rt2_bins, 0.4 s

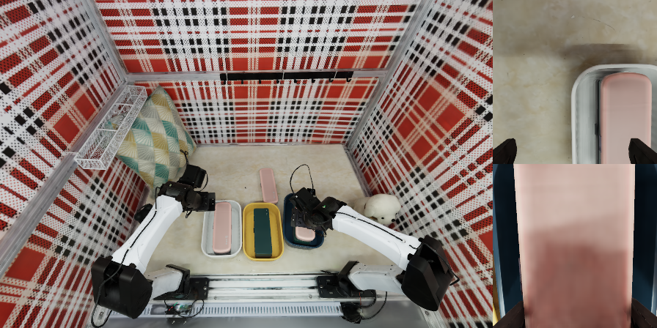R 220 -179 107, 33 -6 -94, -16 -99 0, 74. L 267 242 170, 35 -1 -94, 1 -100 2, 87. Camera -118 54 888, 64 0 -77, -1 -100 -1

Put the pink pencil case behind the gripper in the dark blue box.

0 127 127 108 127 127 127 83 128 128 128 128 128 128 0
